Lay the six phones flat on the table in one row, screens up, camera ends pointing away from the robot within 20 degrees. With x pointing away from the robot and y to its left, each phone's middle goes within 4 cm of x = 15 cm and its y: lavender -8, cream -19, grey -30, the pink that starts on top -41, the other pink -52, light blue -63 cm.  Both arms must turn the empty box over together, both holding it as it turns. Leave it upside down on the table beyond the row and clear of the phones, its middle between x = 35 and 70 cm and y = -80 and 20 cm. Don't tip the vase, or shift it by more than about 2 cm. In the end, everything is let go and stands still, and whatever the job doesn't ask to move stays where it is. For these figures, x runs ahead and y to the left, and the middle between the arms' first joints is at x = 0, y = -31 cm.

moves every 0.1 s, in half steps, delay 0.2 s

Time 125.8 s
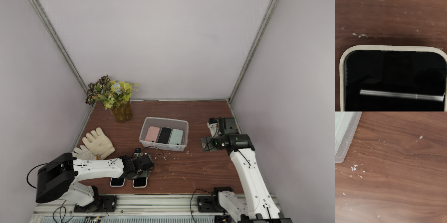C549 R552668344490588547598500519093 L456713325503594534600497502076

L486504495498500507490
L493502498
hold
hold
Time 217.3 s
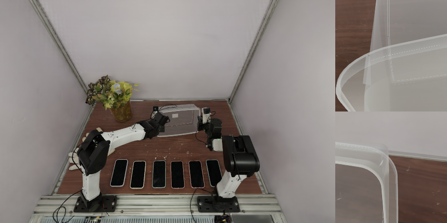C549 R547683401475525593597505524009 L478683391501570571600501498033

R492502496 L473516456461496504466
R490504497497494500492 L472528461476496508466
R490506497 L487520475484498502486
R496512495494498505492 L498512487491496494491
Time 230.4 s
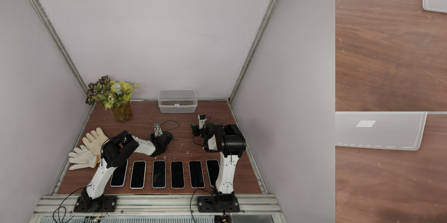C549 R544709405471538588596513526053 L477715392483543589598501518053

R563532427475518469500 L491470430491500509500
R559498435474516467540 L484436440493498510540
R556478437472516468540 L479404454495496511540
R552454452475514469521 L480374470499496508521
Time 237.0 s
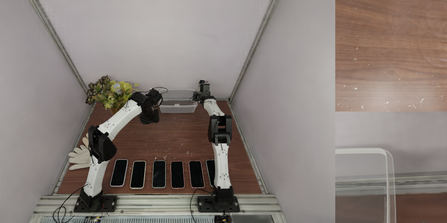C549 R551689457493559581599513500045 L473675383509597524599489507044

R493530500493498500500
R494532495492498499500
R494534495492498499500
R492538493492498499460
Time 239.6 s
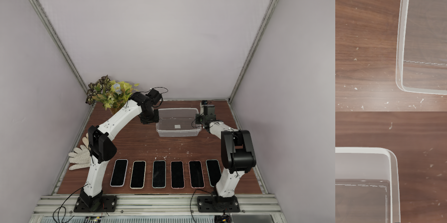C549 R548691405490565575599511503002 L473675383509597524599489507044

R491506430505494504499
R493516453502494503499
R494528465497496502499
R494536468491496501499
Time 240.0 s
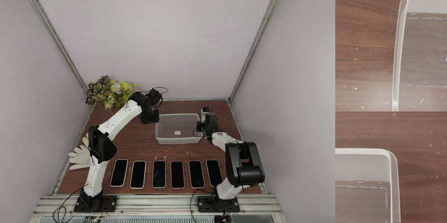C549 R548691394489562578599511505002 L473675383509597524599489507044

R494542468488496501499
R494544465486496501499
R494544465484496502499
R496544464483496500499
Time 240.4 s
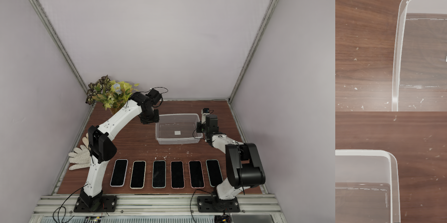C549 R548691394489558580599511506002 L473675383509597524599489507044

R496542464481496501499
R494542462481496501499
R494542462481496501499
R496542464481496501499
R494538465484496502499
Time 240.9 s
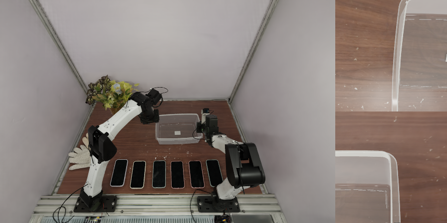C549 R548691394489558581599511506002 L473675383509597524599489507044

R495538466483496500499
R496536468483496500499
R496536468483496500499
R496536468483496500499
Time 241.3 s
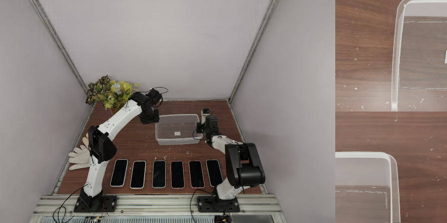C549 R547691394488557581599512506002 L473675383509597524599489507044

R496536468483496500499
R496536468483496500499
R496536468483496500499
R496536468483496500499
R496536468483496500499
R496536468483496500499
R496536468483496500499
R500500500500500500499
hold
hold
R500504497
R500504497
R500504497
R500504497
R500504497
R500504497
hold
R500500500
R500500500500500500499
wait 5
R500500500500500500539
R500500500500500500539
R501492504503500500525
R501460519516500501500
R501458519516500501500
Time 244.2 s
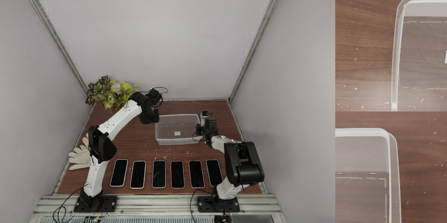C549 R547697391488563577599512506039 L473675383509597524599489507044

R501458519516500501500
R501488494484498499500 L503506508
R502518469456496497500 L508512514503502498500
R503522453422492495500 L512530526
R506528436396490494500 L514550537502504499500
R505526439381488493500 L516570543
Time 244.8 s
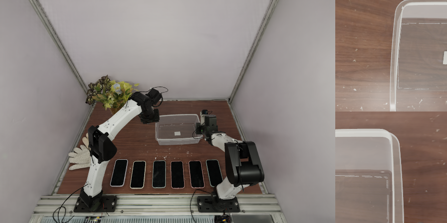C549 R547695391487569571599512507039 L473674383510596525599488507044

R510530429371490493500 L514580547498506501500
R510534443381492493500 L510574547
R509528461396492494500 L510564547
R508532477430494496500 L508560539
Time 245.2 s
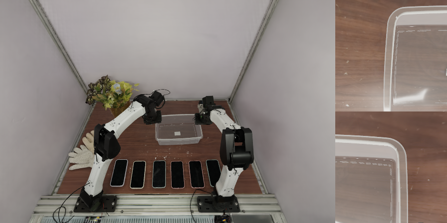C549 R546691396486592536599513506039 L476684388509597524599489505044

R507538485459496498500 L510562530
R508538470473498500500 L506558518
R508530477483500500500 L500556510497502500500
R505522484487500499500 L496544505
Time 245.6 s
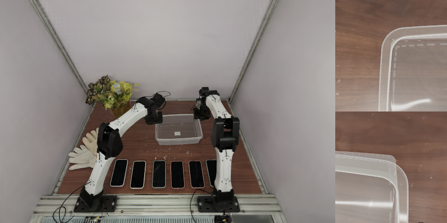C549 R545694400487599511599512506039 L477691393510596526599488505044

R508520484489500498500 L496532505496500501500
R508520484489500498500 L495524504
R508522484489500498500 L495522504
R508522484489500498460 L495518504496500501460
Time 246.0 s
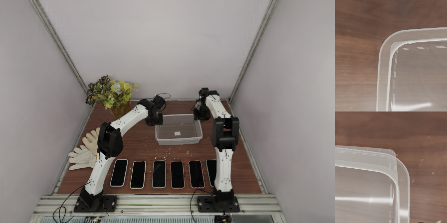C549 R545695399487599509599513505039 L477695393510596525599488505044

R507520485490500500460 L495516504497500500460
R506516488490500500483 L497512502497500500476
R493514488491502504492 L510512500499500496491
R491514487491500504492 L507510502499498496491
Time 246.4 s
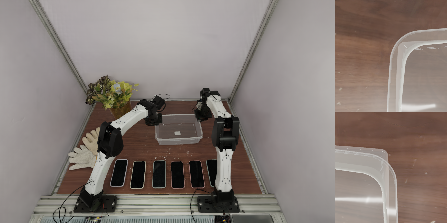C549 R547695399489599509599511506009 L475696394508597524600491504009

R491514487492502503492 L507510502499498496491
R493506483491502504492 L504504499499498498491
R495500479488502504492 L502498496497498500491
R496478488495502504492 L502474503504498499491
R495458494502502503492 L504452509510496500491
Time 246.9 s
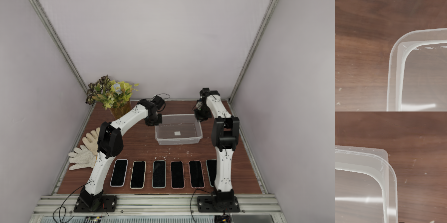C549 R547695399489599508599511506009 L475696394508597524600491503009

R494434505519500506492 L507426520526494498491
R493412520536500506492 L511402529544492495492
R493394528555498507492 L509386533561490495492
R494372532570498508492 L509364533576488496492
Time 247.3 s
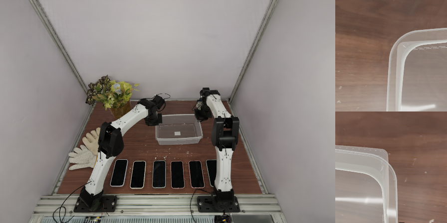C549 R548695399489599507599511506009 L475696393508597523600491503009

R493364538579496509492 L509356533584486496492
R492364543581494510492 L509354536586486496492
R490372547584494510492 L507362537588486495492
R487380547585494512492 L506368535589486497492
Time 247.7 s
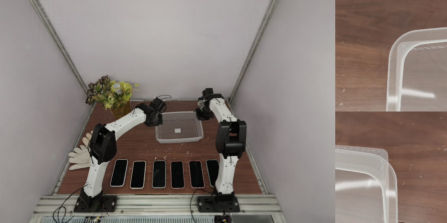C549 R548690399488596524599510509009 L476690392507591540600492502009

R486382542588492512492 L505370531594484496492
R486374542594492513492 L506362528596484496492
R485370541597490514492 L505360524598484495492
R483370542598490512492 L504362522597486494492
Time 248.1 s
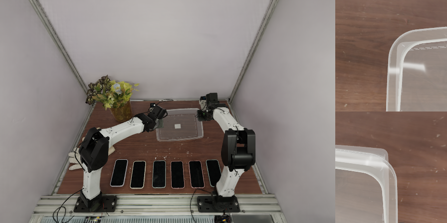C549 R549684400485586549599509514009 L476686392504576564600493502009

R484376539598490512492 L502370516596486492492
R483382535598488512492 L501376509593486492492
R486398525593490512492 L501394502586488492492
R487412517587490511492 L502410496579490492492
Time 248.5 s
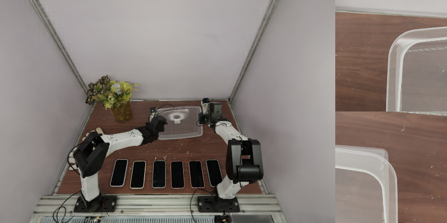C549 R549681401480562576598507519009 L477682392500546589600496502009

R494436512573494509492 L505440496566494492492
R493458508561494505492 L508462497554496493492
R494480505538496504492 L505478496536498496492
R495500496520498503492 L504492495519498499492
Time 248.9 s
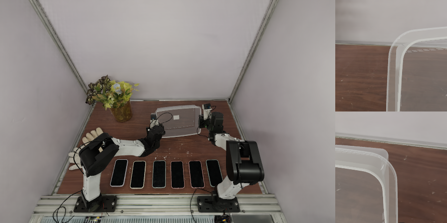C549 R548681402476537590597505524009 L476682391497519598600499503009

R495498494510498503492 L502488493509500499492
R495498494 L502486493506500498492
R495498494 L502488493
R495496494 L504488495
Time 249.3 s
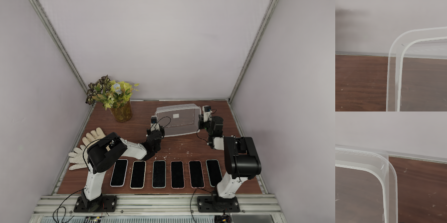C549 R548681402475527593597504525009 L476682391496509599600500504009

R495496494 L504488495
R497498492 L504486495
R497496492 L504486495
R495496494 L504488495
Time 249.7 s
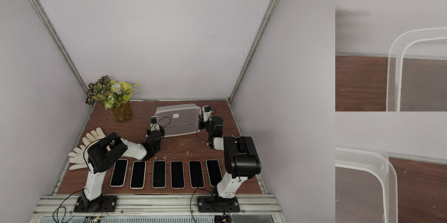C549 R548681402475526593597504525009 L476682391496508600600500504009

R496496495 L504488495
R496496495 L503488498
R496498495 L503488498
R498498497 L503488498
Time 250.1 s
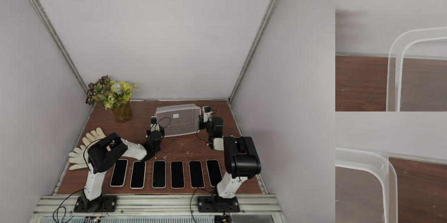C549 R548681402475526593597504525009 L476682391496508600600500504009

R496496498 L502488499
R496498498 L503490500
R497498500 L503490500
R497498500 L503490500
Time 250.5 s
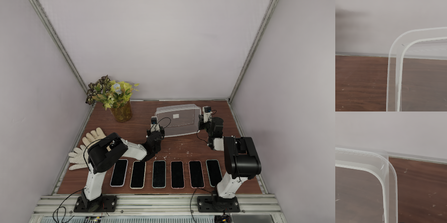C549 R548681402475526593597504525009 L476682391495508600600500505009

R496498501 L503490500
R496498501 L503490500
R496498501 L503490500
R496498501 L503492500
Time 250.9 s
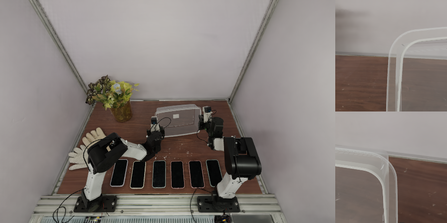C549 R548681401475526593597504525009 L476682391495508600600500505009

R496498501 L501492502
R496498501 L503492500
R497498502 L501492502
R497498502 L501492502
R496498501 L503492500
R498498501 L503492500
R498498501 L501492502
R498498501 L503492500
L501492502
R497500502 L503496500
R497502502503500500492 L503500500
R497508502 L503506500
R498514501 L503512500
R498516501 L501512502
R498516501 L503514500
R499514498 L503514500502502496526
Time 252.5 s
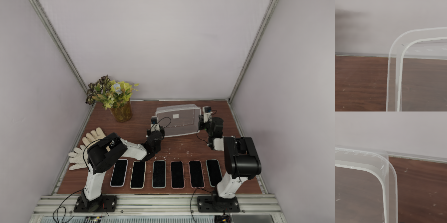C549 R548681402475526593597505525009 L476682391495508600600501505009

R499514498 L503516500501502494526
R500514500 L503520500499502498519
R512512503499504496492 L494536502493498510500
R512512503499504496492 L494538502491498511500
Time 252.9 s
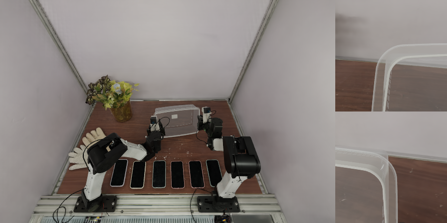C549 R546682401472525593596506527009 L477679391497504600600494503034

R513510501498504494492 L496538501492498513500
R513510501498504494492 L487584485452502523500
R513510501496504495492 L478626469415504533500
R513510501498504497492 L460606442374502530500
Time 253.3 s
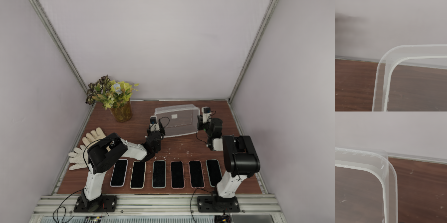C549 R546682402472524593596506528009 L477680390497506600600494503034

R513510501498504497492 L444552417349494521500
R510510500496504498492 L452492424339492511500
R509510499496504498492 L456454426326492503500
R507510500498504497492 L469432454349492496500
